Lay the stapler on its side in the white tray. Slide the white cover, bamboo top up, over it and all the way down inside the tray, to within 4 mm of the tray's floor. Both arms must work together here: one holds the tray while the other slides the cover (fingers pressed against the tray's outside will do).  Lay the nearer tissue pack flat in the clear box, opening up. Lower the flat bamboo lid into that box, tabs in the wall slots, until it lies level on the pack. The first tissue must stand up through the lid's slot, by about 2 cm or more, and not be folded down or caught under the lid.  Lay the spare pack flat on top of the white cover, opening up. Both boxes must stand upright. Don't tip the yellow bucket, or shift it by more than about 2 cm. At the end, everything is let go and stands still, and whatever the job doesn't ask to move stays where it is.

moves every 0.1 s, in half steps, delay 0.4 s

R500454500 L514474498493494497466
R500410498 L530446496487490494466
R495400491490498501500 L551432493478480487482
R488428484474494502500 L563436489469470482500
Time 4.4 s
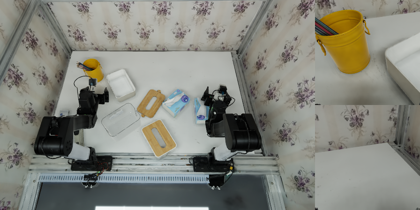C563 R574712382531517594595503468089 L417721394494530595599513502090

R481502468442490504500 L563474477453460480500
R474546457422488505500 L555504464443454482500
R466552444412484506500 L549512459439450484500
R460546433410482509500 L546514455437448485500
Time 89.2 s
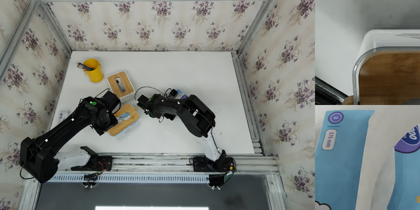C563 R516735372554572544568493427088 L441721330490599508578503563049

hold
hold
hold
hold
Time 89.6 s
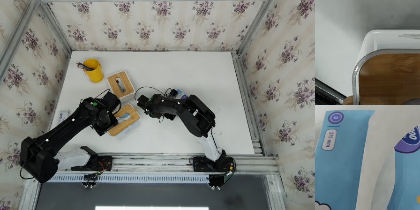C563 R516735372554572544568493427088 L440722329489599507578504562049

hold
R502500500500500500460
R500500500500500500460
R500500500500500502460
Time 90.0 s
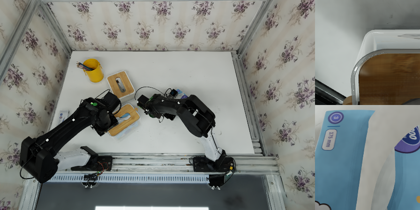C563 R516735372554572544568493427088 L441722329489599508578504562049

R500500500500500502460
R500500500500500502460
R500500500500500502460
R498462500 L500510500
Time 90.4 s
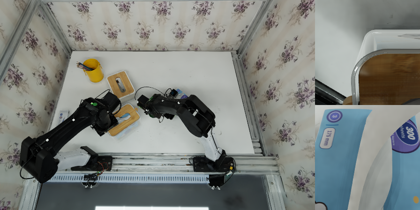C563 R516735372554572544568493427074 L441722329489599508578504562049

R498426500 L500522500
R479396507500492502490 L500530500
R464378513502486502490 L503532504
R431396524500462500490 L503530504
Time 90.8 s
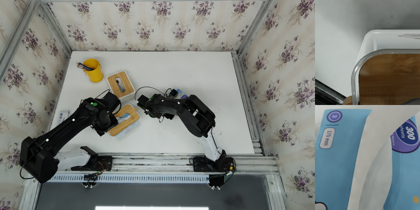C563 R516735372554572544568493427074 L441722329489599508578504563049

R407424529497444496490 L503526504
R382450535497428492490 L503520504
R361460542499422496490 L503514504
R346464552502420500490 L503508504
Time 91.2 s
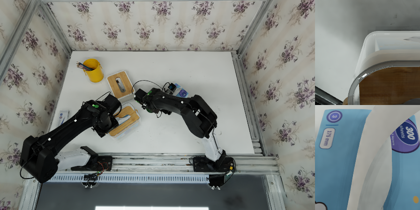C563 R510721376550572548572497430074 L440728329489599507578504563049

R340474557502420500490 L503504504
R336482558500418500490
R332482554500416502490
R328476553503414504490
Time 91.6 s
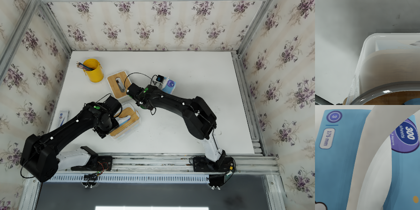C563 R493714380533572561591493459074 L440730329489599508578503563049

R325470551503414506490
R327474551505414507490
R333478548503414508490
R373496530503434506490
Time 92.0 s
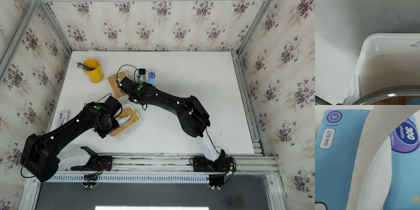C563 R473714387510574567599491495074 L440730329489599507578504563049

R416510518503454506490
R456520504503474504490
R466516503503484508490
R469510506506490511490
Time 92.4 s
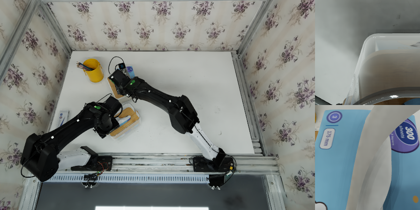C563 R450712393484574565594493532074 L440730329489599507578504563049

R471508506506492511490
R471498508506494513490
R473496506504494512490
R474494504504494512490
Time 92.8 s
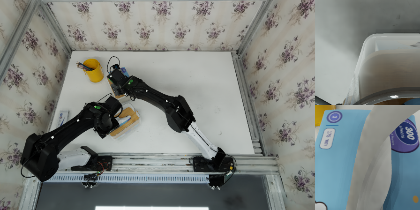C563 R449717392481576562591490540074 L440730329489599507578504563049

R474494504504494512490
R474496504504494512490
R476494503504494512490
R478494503503494510490
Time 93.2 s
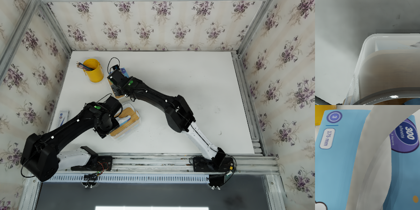C563 R448718392480575563591491540074 L440730329489599507578504563049

R482494503503496508490
R488494504
R494496503
hold
hold
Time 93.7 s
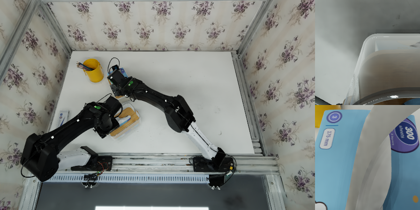C563 R446718392476574563590494542074 L440730329489599507578504563049

hold
hold
R502502500500500498515 L500500500500500500514
R502502500500500498515 L500500500500500498509
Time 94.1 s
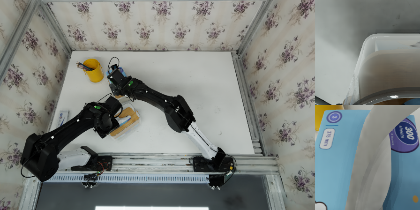C563 R445717393474573563590495543074 L440730329489599507578504563049

R502502500500500498514 L500500500500500498508
R502504498
R504504497
R504504497
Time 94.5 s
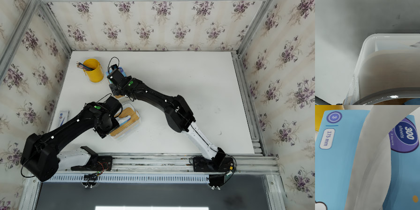C563 R445717393474573564590495543087 L440730329489599507578504563058

R510490484 L501466496
R518478469 L499434496
R524462458 L502402498
R526428454 L497388494
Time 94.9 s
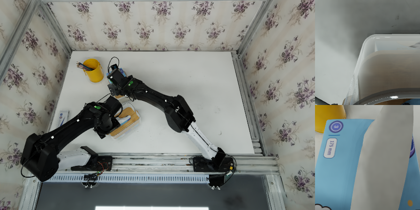C563 R445717393474573564590495543088 L441730329489599508578503563058

R524392442505502509500 L474400488494490503500
R529380431507502509500 L453414484493480505500
R530386429505502509500 L415446486489456506500
R531400433503504508500 L391468487489438506500
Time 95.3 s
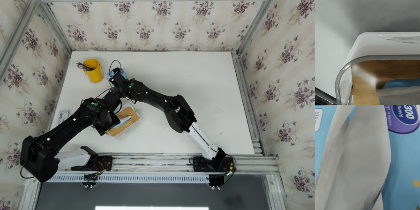C563 R449721389478576561590492543088 L443718332492599511578499563058

R527426448501504506500 L378480491490426503500
R524446458 L382482495494426503500
R520464471 L397482498496434501500
R515472480 L411482500498442500500
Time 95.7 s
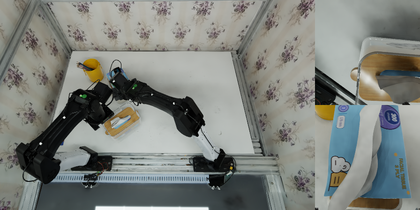C563 R452706379475573563590493544088 L433708334490599508563500578058

R512472484 L436486501498458500500
R510470486 L456490500496472501500
R510470486 L477492497496486501500
R508470487 L490492497498494500500
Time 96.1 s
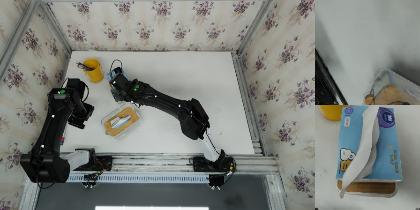C563 R454703376475574563590493543088 L414707336488599502524501597058

R507470489 L495492497
R503476492 L497492496
R501490496 L497492496
L497492496
